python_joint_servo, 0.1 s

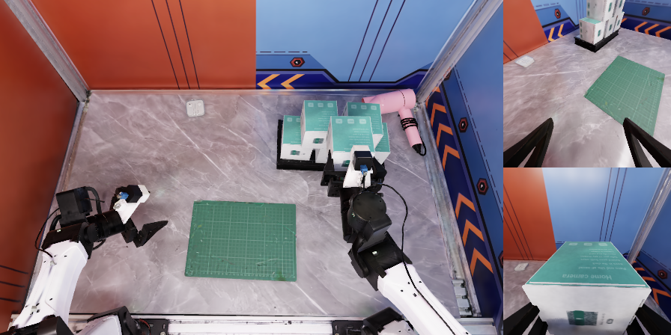R joints 24 62 36 20 26 -1, 365 -225 274, 99 -5 -9, -4 -100 6, 81. L joints 16 72 39 -28 55 56, 287 246 133, 50 -71 -51, -82 -58 1, 93. Camera 6 -14 950, 44 1 -90, 1 -100 -1
right.servo_j([0.413, 1.090, 0.632, 0.356, 0.461, -0.021])
right.gripper.move(0.081)
left.servo_j([0.285, 1.265, 0.684, -0.493, 0.954, 0.970])
left.gripper.move(0.093)

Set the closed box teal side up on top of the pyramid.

right.servo_j([0.408, 1.120, 0.611, 0.492, 0.473, -0.011])
right.gripper.move(0.075)
left.gripper.move(0.094)
